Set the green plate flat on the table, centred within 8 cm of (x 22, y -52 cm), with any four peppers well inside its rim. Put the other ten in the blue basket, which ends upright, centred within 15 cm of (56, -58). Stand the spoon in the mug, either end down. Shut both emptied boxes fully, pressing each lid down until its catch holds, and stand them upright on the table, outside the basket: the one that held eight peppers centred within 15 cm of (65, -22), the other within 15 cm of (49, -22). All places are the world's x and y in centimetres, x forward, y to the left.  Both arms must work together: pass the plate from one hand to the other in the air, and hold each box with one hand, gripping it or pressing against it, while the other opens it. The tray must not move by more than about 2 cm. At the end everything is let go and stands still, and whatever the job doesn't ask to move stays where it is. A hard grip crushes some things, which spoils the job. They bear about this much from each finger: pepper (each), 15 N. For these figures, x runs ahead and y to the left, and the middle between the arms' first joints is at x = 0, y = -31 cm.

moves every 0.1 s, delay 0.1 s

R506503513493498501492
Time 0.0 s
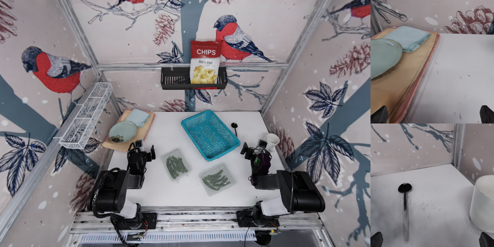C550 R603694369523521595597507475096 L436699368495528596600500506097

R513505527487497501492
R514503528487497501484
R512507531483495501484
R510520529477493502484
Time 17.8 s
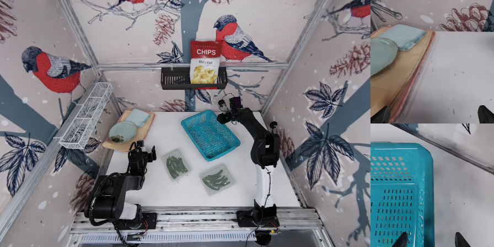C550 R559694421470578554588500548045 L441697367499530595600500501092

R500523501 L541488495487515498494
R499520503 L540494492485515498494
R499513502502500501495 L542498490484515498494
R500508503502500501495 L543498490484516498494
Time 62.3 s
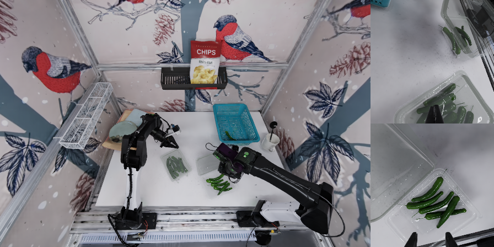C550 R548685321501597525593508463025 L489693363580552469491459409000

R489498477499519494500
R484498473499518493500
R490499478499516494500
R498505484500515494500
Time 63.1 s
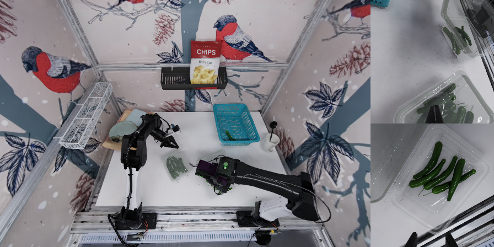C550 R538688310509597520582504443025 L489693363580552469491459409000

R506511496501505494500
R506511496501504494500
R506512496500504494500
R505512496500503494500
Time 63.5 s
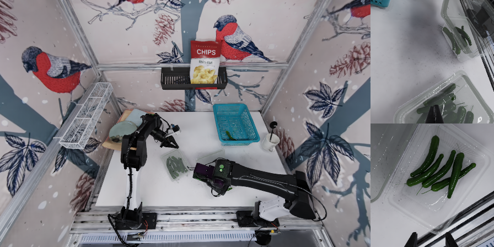C550 R537690308511597520580503440026 L489693363580552469491459409000

R506511497500503494500
R507509497500502495500
R509507498500501495500
R510506499500501495500
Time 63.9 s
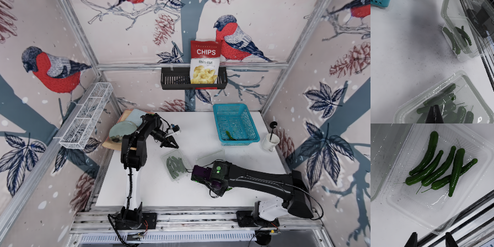C550 R536692308512597520578503437026 L489693363580552469491459409000

R509505499500500495500
R510504499500500495500
R510504499500500494500
R509503499500500495500
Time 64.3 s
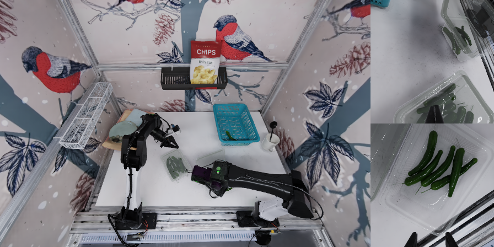C550 R536693307513597519578502437026 L489693363580552469491459409000

R508502500500500495500
R507501500500500496500
R505500500
R503500500
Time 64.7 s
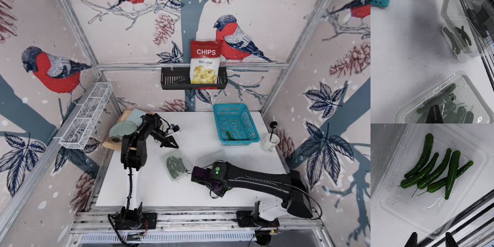C550 R538693307515597519578500437026 L489693363580552469491459409000

hold
hold
hold
hold
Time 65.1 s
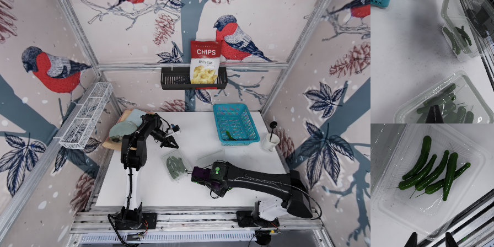C550 R538693307517597520578499437026 L489693363580552469491459409000

R507508510504504502500
R515516520509509504500
R515517524511510506500
R512514531514512511500
R507513536517512514500
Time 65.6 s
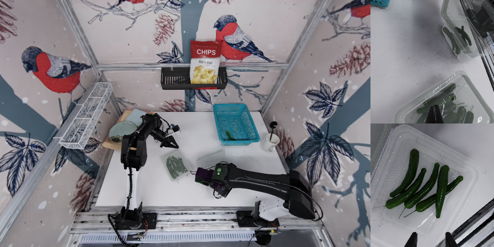C550 R545699310521595522574499432026 L489693363580552469491459409000

R506512533516511513500
R505513535517511512500
R503513536517510513500
R504513535516510512500
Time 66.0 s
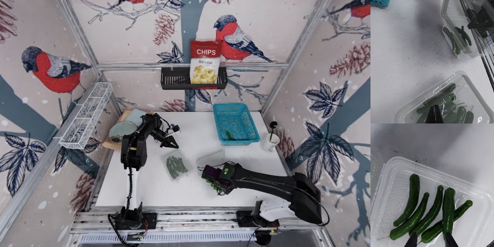C550 R552706318519593531565512425026 L489693363580552469491459409000

R498505529513507511500
R491504524511504510500
R488505520509502509500
R491509516507501507500
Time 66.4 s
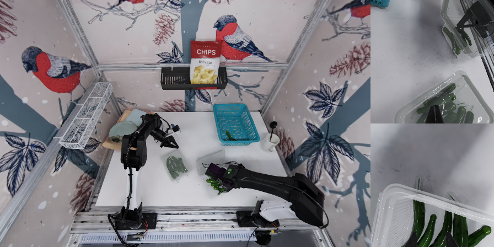C550 R554711324516591538558523422026 L489693363580552469491459409000

R492509515506501505500
R493508514505501504500
R493506513505500504500
R494505513505500504500
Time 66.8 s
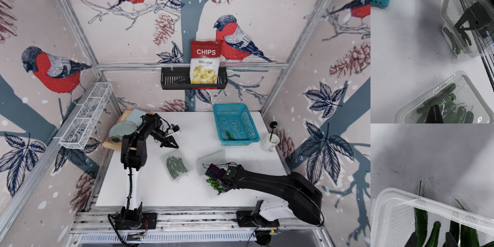C550 R554715325516590540556525421026 L489693363580552469491459409000

R494505512505500504500
R495506512504501504500
R495503511504500504500
R495500510503500503500
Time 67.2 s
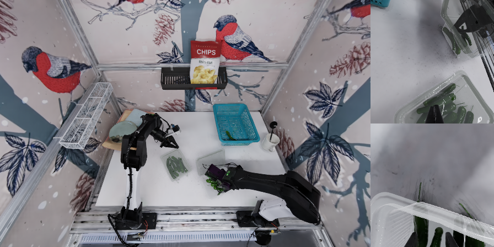C550 R554718326515590541555527421026 L489693363580552469491459409000

R494498509503500503500
R495498509503500503500
R494497509503500503500
R495497508503500503500
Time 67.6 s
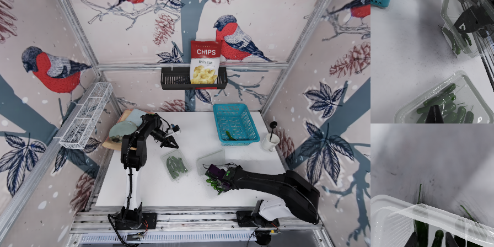C550 R553718326515590541555527421026 L489693363580552469491459409000

R495497507503499502500
R496498505
R498498503
R499499502
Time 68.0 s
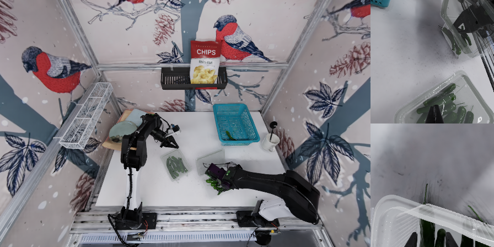C550 R552717328513589543555530422026 L489693363580552469491459409000

hold
R499504502
R497509503
R496514505
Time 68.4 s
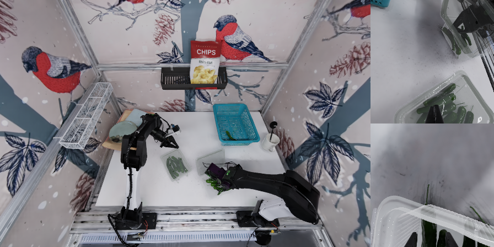C550 R552718329513589544555530422026 L489693363580552469491459409000

R496516505
R496514503498500501495
R497514498496500501495
R498513494494500502495
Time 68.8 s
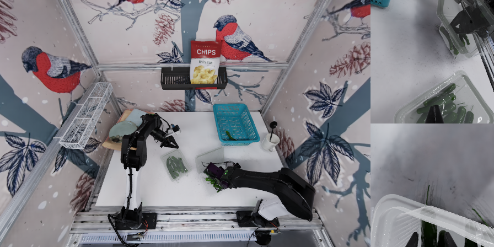C550 R552719332514586548556533424022 L489693363580552469491459409000

R498513492494500502495
R498513491494500502495
R498513491493499502495
R498513490493499502495
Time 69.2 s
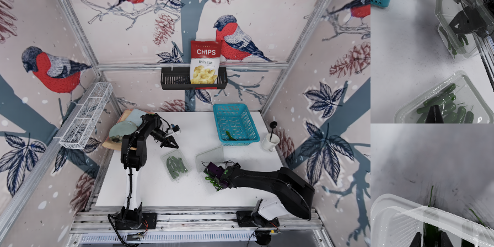C550 R552719333515586549555534424017 L489693363580552469491459409000

R498513490493499502495
R498512490494499501509
R498512490493499501500
R499512490493499501500
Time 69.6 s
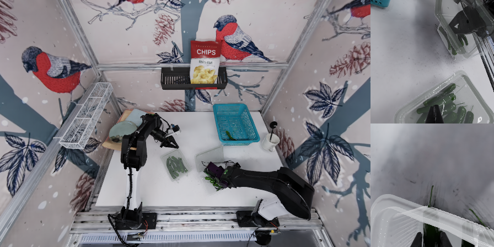C550 R552719333515586549555534424016 L489693363580552469491459409000

R499512490493499501500
R499512490493499501500
R499512490493499501500
R499512490493499501500
R499512490493499501500
R499512490493499501500
R499512490493499501500
R499512490493499501500
R500499488493499501500
R501486486493500501500
R501470486494500502500
R502456486495500502500
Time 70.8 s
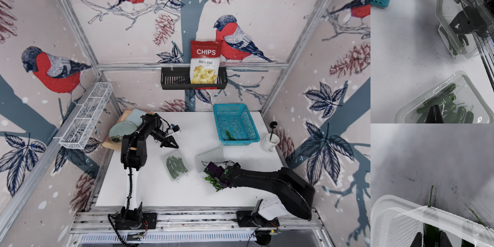C550 R551718332514587546555532423016 L489693363580552469491459409000

R502444490
R503440491
R505459491497500498500
R507478490497500497500
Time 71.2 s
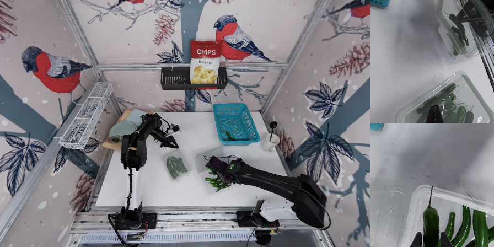C550 R550702332510588546554534423016 L489693363580552469491459409000

R508493489497500497500
R505495491
R501494494
R500494495
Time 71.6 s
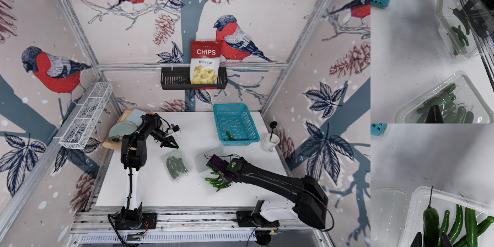C550 R552700330514589544555530422016 L489693363580552469491459409000

R499494496
R498495498
R498497500
R498498501
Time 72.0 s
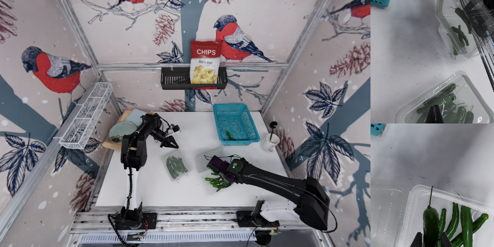C550 R553699329513589544555530422016 L489693363580552469491459409000

R498498501
R498499501
hold
hold
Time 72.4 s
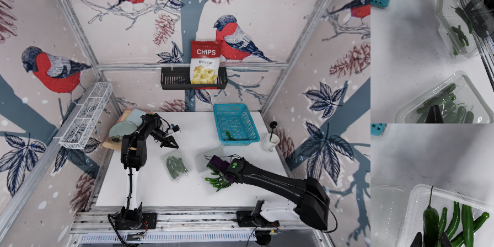C550 R552698329513589544555530422016 L489693363580552469491459409000

hold
R501478509495495497500
R503456518490490493500
R509443530487485490500
R520449531484482485500
R531476526483482482500
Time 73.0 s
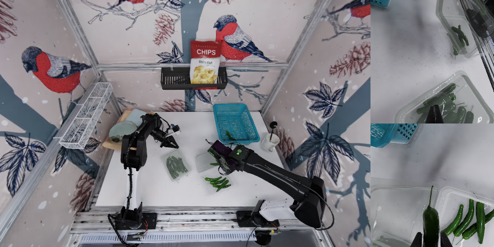C550 R550681338510590543559529425016 L489693363580552469491459409000

R534494523484483483500
R534505523487485485500
R524506518490488489500
R520505523493489492500
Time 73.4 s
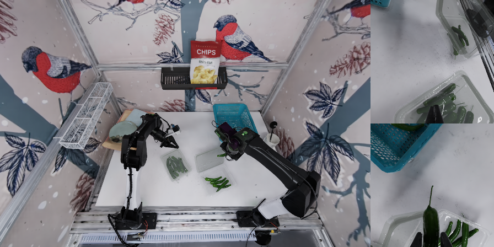C550 R561675349518592534570512430016 L489693363580552469491459409000

R521505528494489493500
R526505536495490493500
R520506529496492494500
R519506530496491495500
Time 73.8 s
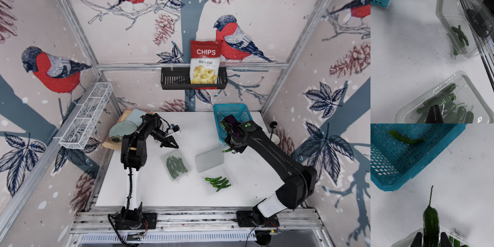C550 R567675356521593531575505434016 L489693363580552469491459409000

R520505533497491495500
R525505541497492495500
R520506533498493496500
R519506534498492496500
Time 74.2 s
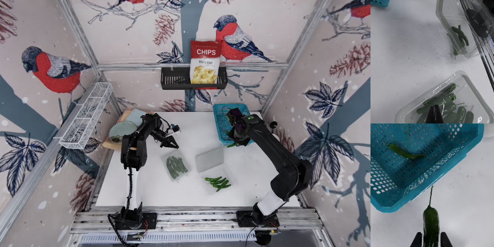C550 R574675365524593530578500438016 L489693363580552469491459409000

R520506535498492495500
R525505542498492495500
R521507533498493495500
R522507533498493495500
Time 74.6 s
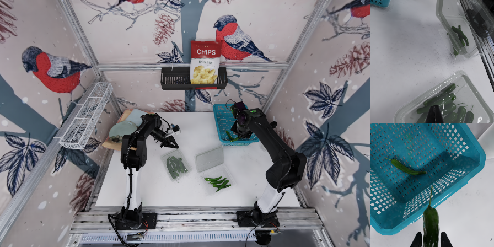C550 R581675376526592530582495443016 L489693363580552469491459409000

R523506535498492495500
R528505542497493495500
R524508532497494495500
R523514529495494495500
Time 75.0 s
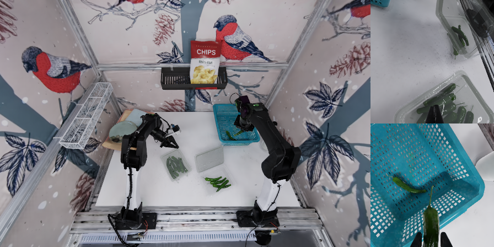C550 R586674386527591532584493447016 L489693363580552469491459409000

R523518528493493495500
R528519536493493495500
R524519526493495496500
R517532515491496497500
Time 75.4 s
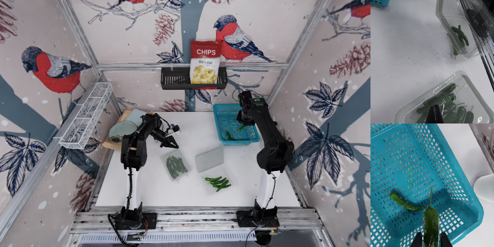C550 R593676398530590531587488451016 L489693363580552469491459409000

R510542508489496498500
R509551511488497499500
R509545510490498499500
R509546509490499500500
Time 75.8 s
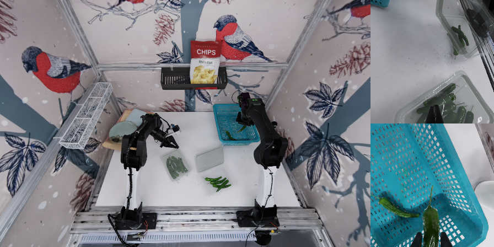C550 R595687400531592522588482456016 L489693363580552469491459409000

R507544507491499501500
R507549508491499501500
R506545506491500501500
R506547506493500501500
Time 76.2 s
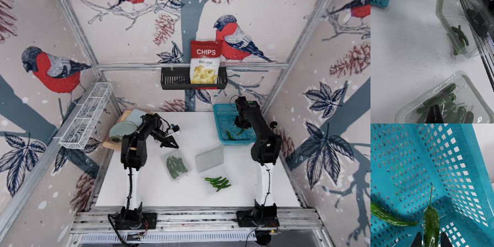C550 R595696401531594516588478458016 L489693363580552469491459409000

R506548506496500501500
R507546504497500501500
R507554503497500501500
R507556505
